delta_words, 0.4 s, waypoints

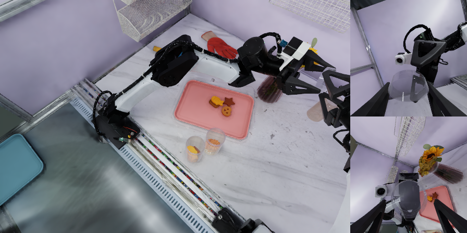R 374 396 289, -21 16 96, 46 89 -5, 93. L 371 397 314, 63 -35 -69, -62 29 -73, 67. Camera 716, -2 88 47, 100 2 0

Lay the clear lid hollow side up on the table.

R right 7 up 5 away 12 tipaway 1 cw 2 tipright 1 open 1 L right 0 close 16
